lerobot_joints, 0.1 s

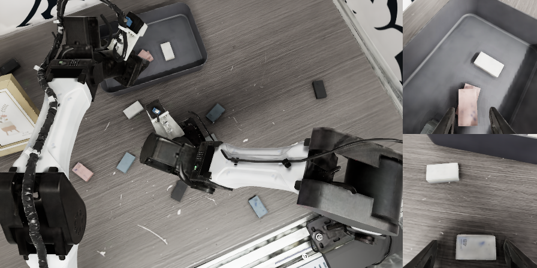R joints 50 116 63 -5 25 34, 344 -4 16, 63 10 -77, 16 -99 1, 76. L joints -22 148 126 -32 24 29, 542 -8 41, 30 -58 -76, -87 -49 3, 40. Camera 147 -5 760, 22 -10 -97, -40 -92 0
{"right_j1.pos": 50.3, "right_j2.pos": 115.7, "right_j3.pos": 62.8, "right_j4.pos": -5.2, "right_j5.pos": 25.3, "right_j6.pos": 33.9, "right_grip.pos": 84, "left_j1.pos": -21.7, "left_j2.pos": 148.4, "left_j3.pos": 125.7, "left_j4.pos": -31.6, "left_j5.pos": 24.2, "left_j6.pos": 29.3, "left_grip.pos": 44}

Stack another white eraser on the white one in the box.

{"right_j1.pos": 50.3, "right_j2.pos": 115.7, "right_j3.pos": 62.8, "right_j4.pos": -5.2, "right_j5.pos": 25.3, "right_j6.pos": 33.9, "right_grip.pos": 85, "left_j1.pos": -20.8, "left_j2.pos": 142.1, "left_j3.pos": 128.2, "left_j4.pos": -36.0, "left_j5.pos": 27.7, "left_j6.pos": 30.1, "left_grip.pos": 45}
